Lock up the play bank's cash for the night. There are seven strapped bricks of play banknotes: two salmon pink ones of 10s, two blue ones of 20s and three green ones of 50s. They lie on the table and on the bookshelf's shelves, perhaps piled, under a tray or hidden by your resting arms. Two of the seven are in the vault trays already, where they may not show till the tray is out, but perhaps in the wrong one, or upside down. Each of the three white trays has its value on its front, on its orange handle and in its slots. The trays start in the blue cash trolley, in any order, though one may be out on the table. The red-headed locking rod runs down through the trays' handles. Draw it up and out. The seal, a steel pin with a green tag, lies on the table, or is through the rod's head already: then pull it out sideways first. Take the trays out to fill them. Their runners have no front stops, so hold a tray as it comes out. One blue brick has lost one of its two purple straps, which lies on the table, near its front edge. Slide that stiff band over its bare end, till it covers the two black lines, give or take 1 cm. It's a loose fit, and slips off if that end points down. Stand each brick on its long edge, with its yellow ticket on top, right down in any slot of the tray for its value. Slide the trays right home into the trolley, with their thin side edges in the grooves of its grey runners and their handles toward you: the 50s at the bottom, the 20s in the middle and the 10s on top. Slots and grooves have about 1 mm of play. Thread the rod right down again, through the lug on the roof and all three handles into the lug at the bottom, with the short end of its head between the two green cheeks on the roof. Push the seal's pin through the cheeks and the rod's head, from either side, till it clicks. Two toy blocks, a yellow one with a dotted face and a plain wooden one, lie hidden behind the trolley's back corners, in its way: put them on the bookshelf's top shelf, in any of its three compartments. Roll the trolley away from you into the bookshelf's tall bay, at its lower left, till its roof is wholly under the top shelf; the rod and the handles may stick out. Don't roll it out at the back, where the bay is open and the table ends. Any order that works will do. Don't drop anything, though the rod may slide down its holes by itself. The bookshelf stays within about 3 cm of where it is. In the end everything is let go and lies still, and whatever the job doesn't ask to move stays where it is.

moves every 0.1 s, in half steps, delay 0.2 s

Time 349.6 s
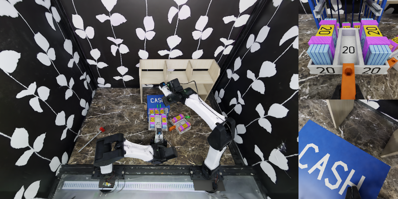C550 R530666391468582547584502554002 L520695338505538592600497496016

R506510497 L496500499
R506510497 L496500499
R507510495 L496500499
R507510495 L496500499
R507510495 L496500499
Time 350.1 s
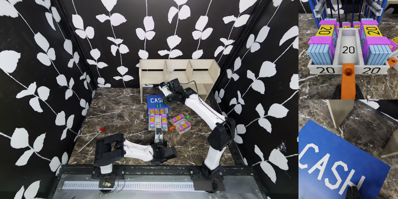C550 R530666391468582547584502554002 L520695338505538592600496496016

R506510497 L496500499
R507510495 L496500499
R506510497 L496500502
R506510497
R507510495 L499500507
R507510495 L501500511501496501490
R507510495 L502500518
R506510497 L504500522501494501490
R507510495 L507500528501492501490
R506510497 L509498532501490499490
R506510497 L507500528501492501490
R507510495 L505504521503494503490
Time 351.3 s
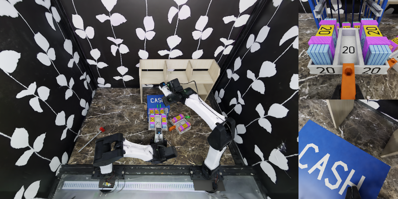C550 R530666391468582547584502554002 L521695338505539592600496497016

R506510497 L504504517503494503490
R506510497 L504504517503494503490
R507510495 L504504517503494503490
R506510497 L504504517503494503490
R506510497 L502502513
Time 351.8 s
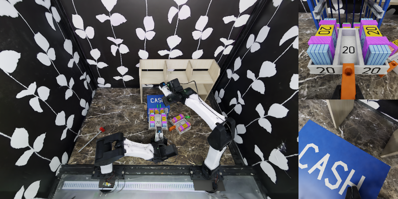C550 R530666391468582547584502554002 L521695340504539592600495498016

R507510495 L500500508
R506510497
R506510497
R507510495
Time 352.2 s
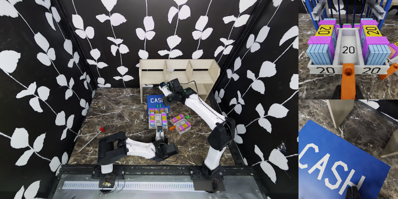C550 R530666391468582547584502554002 L522695341502539592600496500016

R507510495
R506510497
R507510495 L499502504501496501490
R507510495 L499502510500494503490
R507510495 L504500514500492503490
R507510495 L508498515499494501490
R506510497 L511498521
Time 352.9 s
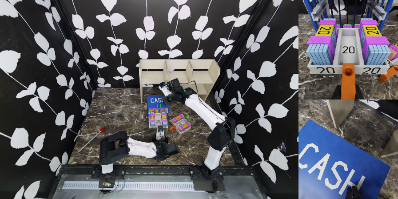C550 R530666391468582547584502554002 L522695342500538592600496501016

R506510497 L514498529
R506510497 L514496535
R506510497 L513494539
R507510495 L512494540500506500490
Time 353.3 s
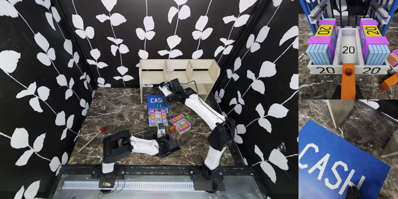C550 R530666391468582547584502554002 L523696346496538592600497505016

R506510497 L511494542500508500490
R506510497 L511494545500508500490
R506510497 L509496543500508500490
R507510495 L511496529501508499490
